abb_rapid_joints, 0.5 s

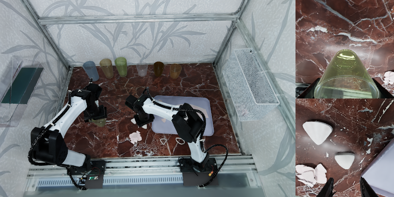R joints 51 115 87 -63 0 28, 234 -17 59, -2 -2 -100, 39 -92 1, 41. L joints -14 85 66 -71 0 -27, 241 243 122, -1 0 -100, 22 -98 0, 72. Camera -132 -36 963, 51 0 -86, -2 -100 -1
T_ROB_R: MoveAbsJ [51.4,114.8,87.1,-63.1,0.2,27.8], vmax, fine, tool0;
T_ROB_R: g_MoveTo 41.2;
T_ROB_L: MoveAbsJ [-14.1,84.8,66.0,-70.6,-0.1,-26.7], vmax, fine, tool0;
T_ROB_L: g_MoveTo 72.3;

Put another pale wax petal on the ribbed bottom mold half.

T_ROB_R: MoveAbsJ [40.7,113.2,83.8,-61.1,0.0,15.3], vmax, fine, tool0;
T_ROB_R: g_MoveTo 42.2;
T_ROB_L: g_MoveTo 51.9;
